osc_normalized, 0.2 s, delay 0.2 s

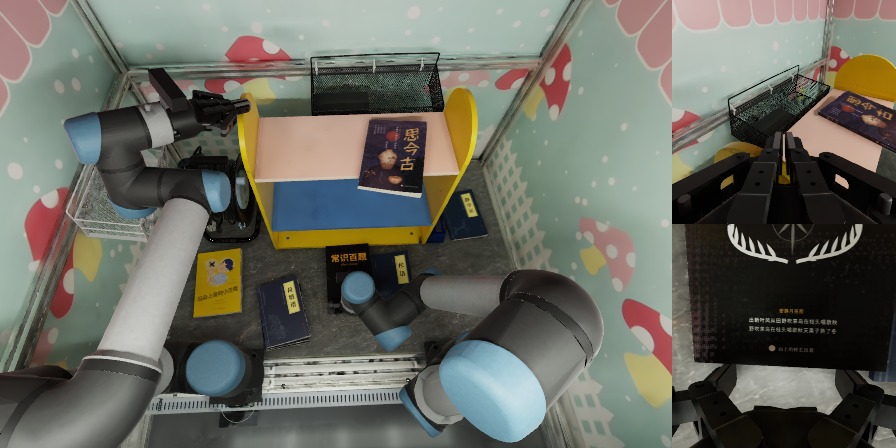R 170 -27 8, 6 0 -100, 2 -100 0, 85. L 465 213 555, 56 -77 -29, -81 -58 -1, 4. Camera -103 46 1075, 48 -3 -88, -4 -100 1

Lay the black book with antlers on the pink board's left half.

[-0.003, -0.002, 0.035, -0.036, -0.044, 0.024, -1.00, 0.000, 0.000, 0.000, 0.000, 0.000, 0.000, 0.91]
